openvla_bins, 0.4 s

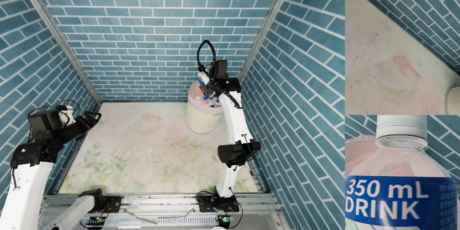R 203 -164 704, 5 -23 97, 82 -54 -17, 61. L -373 29 584, 14 -32 94, 74 -59 -31, 94. Camera 797, 1 -64 -77

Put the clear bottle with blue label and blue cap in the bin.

128 128 129 127 128 128 104 128 128 128 128 128 128 253
